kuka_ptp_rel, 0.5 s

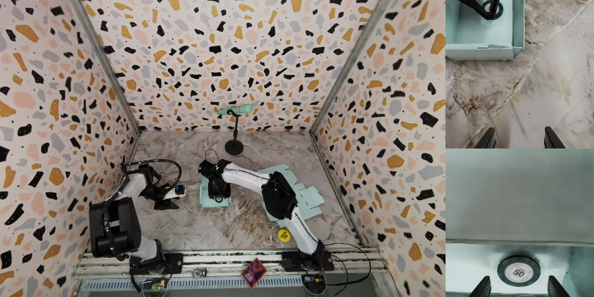R joints 53 134 111 -67 -1 50, 274 56 28, 0 1 -100, 4 -100 -1, 50. L joints 11 86 51 -64 36 102, 220 248 84, 1 -60 -80, -100 -3 2, 41. Camera -129 63 868, 65 -3 -76, -2 -100 2

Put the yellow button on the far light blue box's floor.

R: PTP_REL {A1 -0.31, A2 -2.87, A3 9.87, A4 -11.88, A5 0.11, A6 -0.30}
R: GRIP(49.2)
L: GRIP(40.5)
